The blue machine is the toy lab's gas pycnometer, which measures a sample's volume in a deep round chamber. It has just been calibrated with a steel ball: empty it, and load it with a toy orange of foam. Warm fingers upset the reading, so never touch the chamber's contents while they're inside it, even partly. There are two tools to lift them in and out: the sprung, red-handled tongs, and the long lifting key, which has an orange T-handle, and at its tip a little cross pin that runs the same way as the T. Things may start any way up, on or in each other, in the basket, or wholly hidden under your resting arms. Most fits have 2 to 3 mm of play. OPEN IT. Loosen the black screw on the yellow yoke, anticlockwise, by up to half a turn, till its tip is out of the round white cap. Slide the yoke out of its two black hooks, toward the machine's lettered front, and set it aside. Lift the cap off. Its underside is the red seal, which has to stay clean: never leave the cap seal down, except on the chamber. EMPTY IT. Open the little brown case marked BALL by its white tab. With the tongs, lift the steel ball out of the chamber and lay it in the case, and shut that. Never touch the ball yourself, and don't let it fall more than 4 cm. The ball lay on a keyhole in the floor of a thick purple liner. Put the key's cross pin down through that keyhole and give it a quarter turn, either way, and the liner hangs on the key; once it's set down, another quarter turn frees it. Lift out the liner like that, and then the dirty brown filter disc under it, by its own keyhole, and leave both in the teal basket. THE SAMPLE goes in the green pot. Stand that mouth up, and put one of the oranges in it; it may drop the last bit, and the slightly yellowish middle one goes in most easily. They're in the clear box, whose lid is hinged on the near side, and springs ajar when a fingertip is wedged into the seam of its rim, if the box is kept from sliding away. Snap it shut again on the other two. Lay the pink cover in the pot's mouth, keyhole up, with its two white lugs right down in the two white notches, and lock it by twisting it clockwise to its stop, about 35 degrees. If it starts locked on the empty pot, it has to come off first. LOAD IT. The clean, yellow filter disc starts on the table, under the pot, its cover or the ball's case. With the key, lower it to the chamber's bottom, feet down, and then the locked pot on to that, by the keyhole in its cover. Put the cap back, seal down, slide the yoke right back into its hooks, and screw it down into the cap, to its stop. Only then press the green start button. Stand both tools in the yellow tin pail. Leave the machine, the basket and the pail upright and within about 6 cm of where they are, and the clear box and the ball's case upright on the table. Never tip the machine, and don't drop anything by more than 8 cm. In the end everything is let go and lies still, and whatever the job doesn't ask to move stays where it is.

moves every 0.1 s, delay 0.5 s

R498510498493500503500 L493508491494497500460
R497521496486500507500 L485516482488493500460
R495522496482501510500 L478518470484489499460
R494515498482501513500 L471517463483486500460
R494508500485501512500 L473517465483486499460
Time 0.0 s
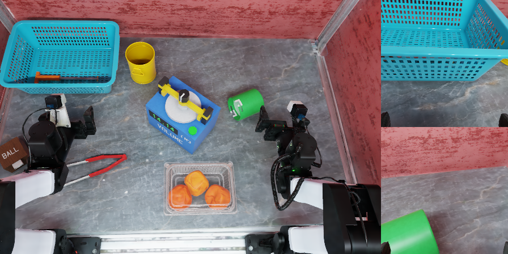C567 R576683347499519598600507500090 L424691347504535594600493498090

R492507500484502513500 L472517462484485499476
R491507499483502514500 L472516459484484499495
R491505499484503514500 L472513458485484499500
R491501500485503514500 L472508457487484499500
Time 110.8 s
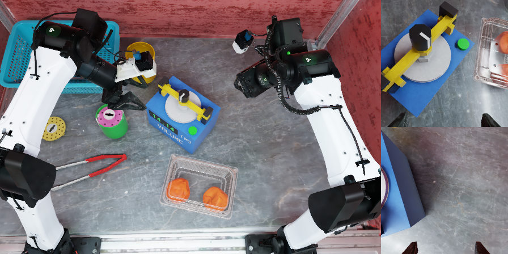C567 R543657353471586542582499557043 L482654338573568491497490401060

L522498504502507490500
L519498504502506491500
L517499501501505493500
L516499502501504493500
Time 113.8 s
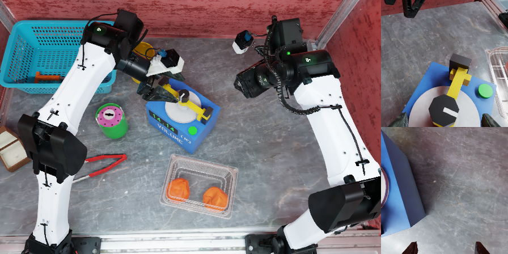C567 R543657353471586542582500557044 L502659344584550478475501403060

L506508500501503500500
L505506500
L504503500
L502498500
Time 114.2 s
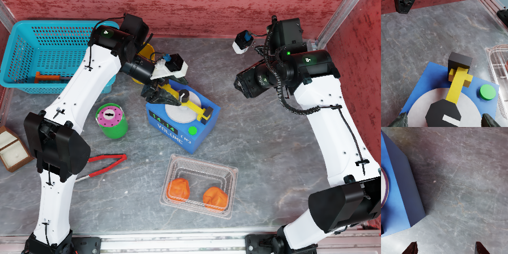C567 R543657353471586542582500557044 L504662344583550476472501404060

L501496500
L501496500
L501496500
L501496500
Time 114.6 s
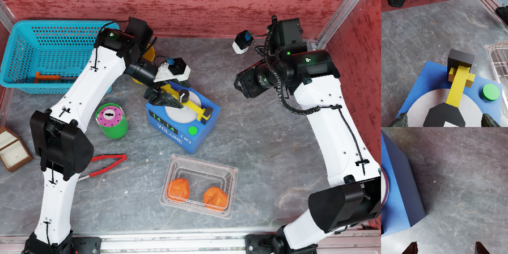C567 R543657353471586542582500557044 L506665344582551474470500405060

L501496500
L500498499
L500500499499500500494
L499501499499500500494
L499500499499500500488
L500500499499500500488
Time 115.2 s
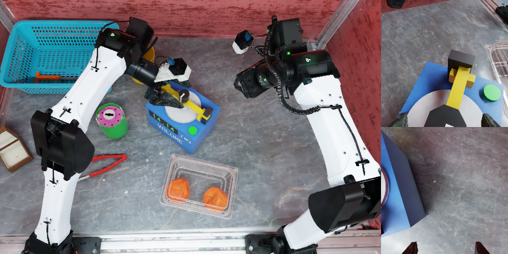C567 R543657353471586542582500557044 L506664344582551474469502405060

L500500500499500500488
L500500500500500500488
L500500500500500500488
L500501501500500500488
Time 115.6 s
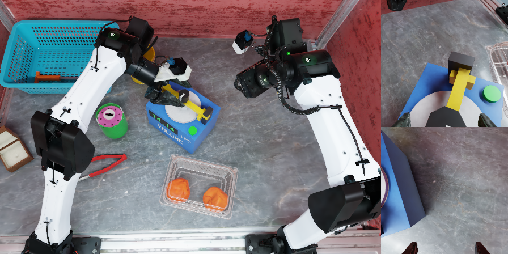C567 R543657353471586542582500557044 L506664344582551474469502405051

L500501501500500500488
L500501501500500500488
L500501501500500500494
L500501501500500500494
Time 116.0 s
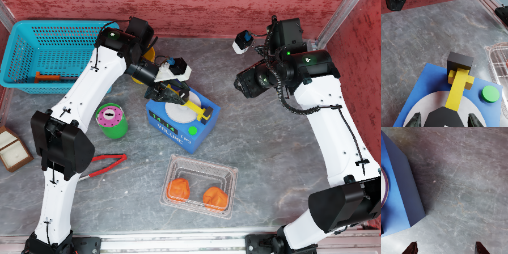C567 R543657353471586542582500557044 L506664343582550474469501405031

L500501501500500500494
L500501501500500500504
hold
hold
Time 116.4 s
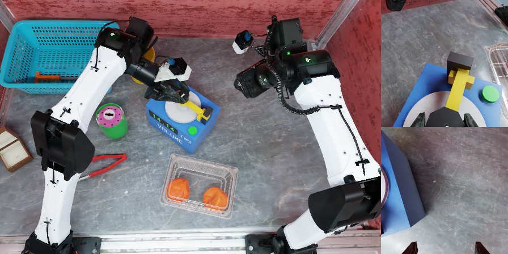C567 R543657353471586542582500557044 L506664343582550474469501405030

L502499505502497499500
L504498510504495498500
L504498510503491498500
L504497512504488499500
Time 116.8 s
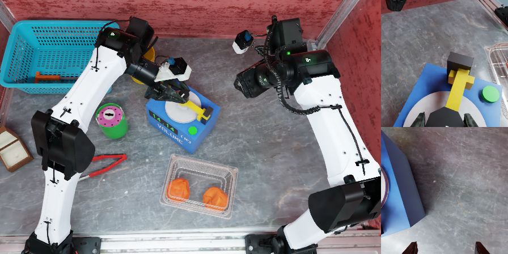C567 R543657353471586542582500557044 L506664343582550474469501405030

L504497512504487500500
L504496512504486500500
L504495513504484501500
L503495514504482501500
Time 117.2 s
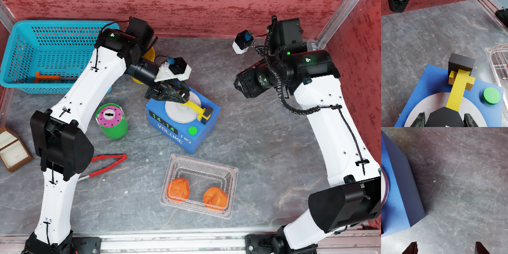C567 R543657353471586542582500557044 L507664344584548476473501404030

L503494514504480501500
L503494515504479501500
L502494516503476501500
L501493518503474501500
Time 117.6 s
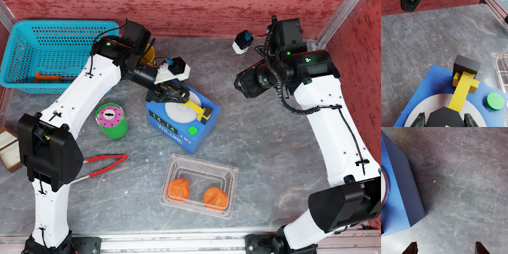C567 R543657353471586542582500557044 L507664344587547485483500401030

L500493519503470501500
L499493519503468500500
L497494520503465500500
L496495520503464500500
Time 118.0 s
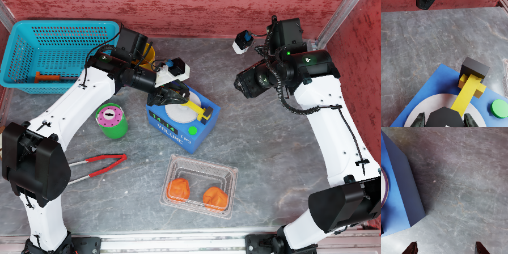C567 R543657353471586542582500557044 L507664344588548498498499400030

L494496519502462500500
L493497518502461500500
L491498518502461500500
L490499517502461500500
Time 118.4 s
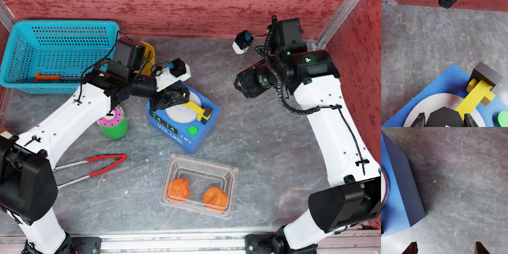C567 R543657353471586542582500557044 L507664344586549515518499402030

L489499516502462500500
L488500515503462500500
L487500515503462499500
L486500514503462499500
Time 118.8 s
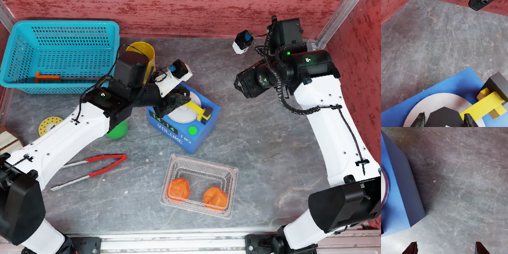C567 R543657353471586542582500557044 L507664345578551538545498411030

L485500513503463499500
L485500513504463498500
L484501511503463498500
L483502510503462499500
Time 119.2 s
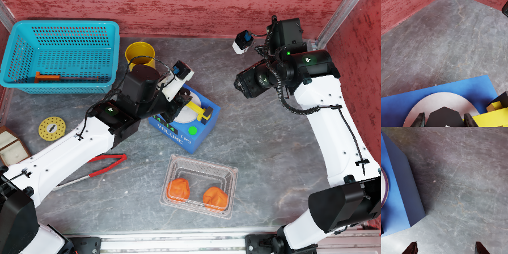C567 R543657353471586542582500557044 L506664345560552560571499429030

L483502509502463499500
L482503507501463499500
L483504506501465499500
L485504505501466499500
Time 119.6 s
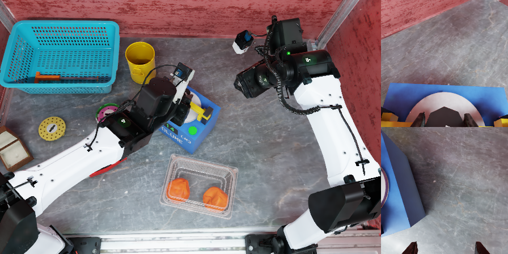C567 R543657353471586542582500557044 L506663346544552573586501448030

L486504504501470499500
L487504504501473499500
L487504503501475498500
L487505502501476498500
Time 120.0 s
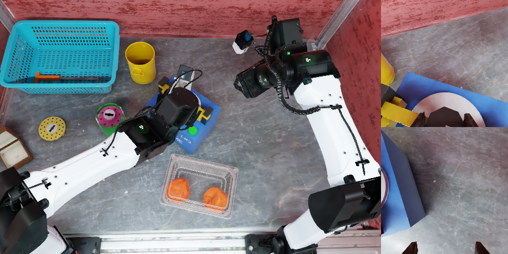C567 R543657353471586542582500557044 L506663346521552583597502474030

L487505501502477498500
L486505500502477498500
L486505500501477498500
L486505500501477498500
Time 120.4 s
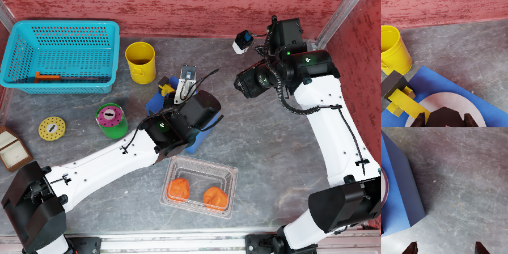C567 R543657353471586542582500557044 L505663346501552585600504496030

L488504500502479498500
L491503501502481497500
L495502503503485495500
L499500505504489494500
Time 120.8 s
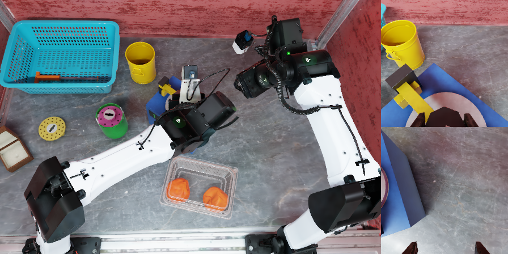C567 R543657353471586542582500557044 L505663346486552584599505513030

L500500505505492494500
L500500505505494494500
L500500506505494494530
L500500506505495494530
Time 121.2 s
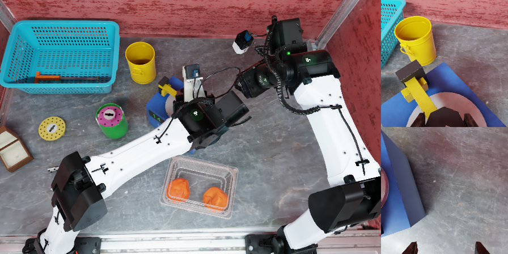C567 R543657353471586542582500557044 L505663346473552581596507527030

L499498506505495495519
L496492505506496497500
L495490504506496498500
L495491503505497500500
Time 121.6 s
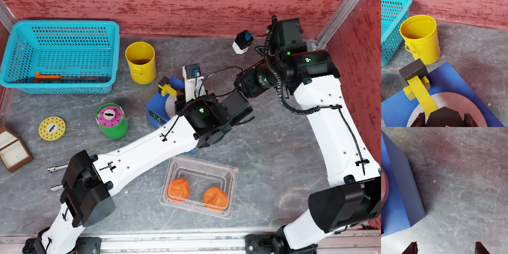C567 R543657353471586542582500557044 L505664346471553580595506530040

L492489498503498502500
L491488493501498504500
L492481486499499505500
L492474481499499505500
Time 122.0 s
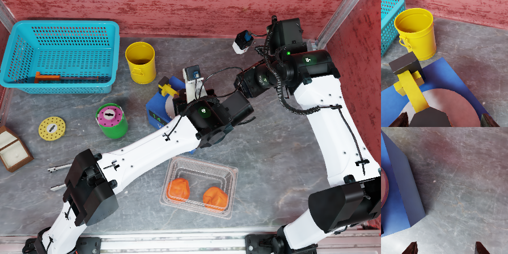C567 R543657353471586542582500557044 L507665346473553580595501532059

L497469480500500503500
L500472479500500503500
L502479483500501503500
L503486489500500502500
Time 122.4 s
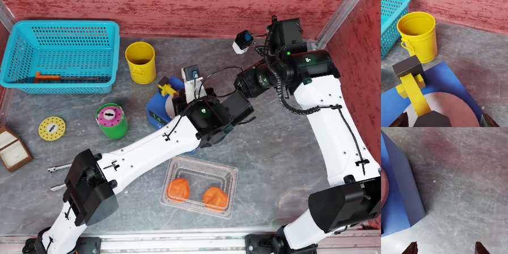C567 R543657353471586542582500557044 L505664346470552580594501535059

L501498493499500504500
L500504495498500505500
L498506495498501506500
L499504496498501505500
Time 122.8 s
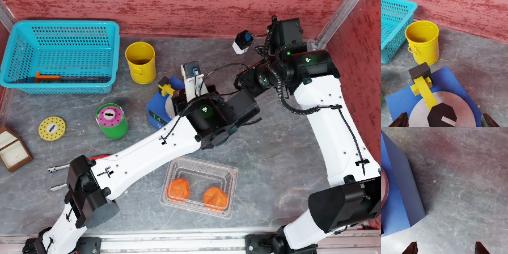C567 R543657353471586542582500557044 L507652342472550582594496535059

L500503496499501504500
L500503496499501504500
L500502497499501503500
L500503498499501503500
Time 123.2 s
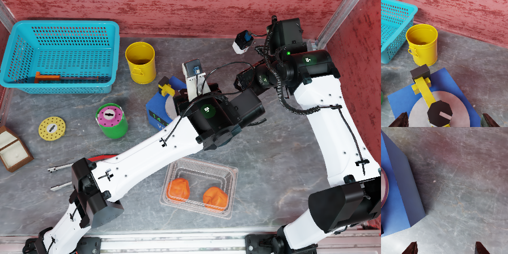C567 R543657353471586542582500557044 L507651341471550581593496535059

L500502500
L500502500
hold
hold
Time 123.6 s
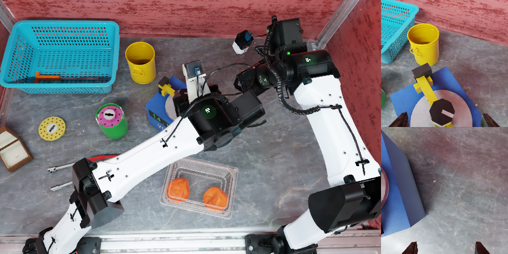C567 R543657353471586542582500557044 L507651340471550581594498535059

hold
hold
hold
hold
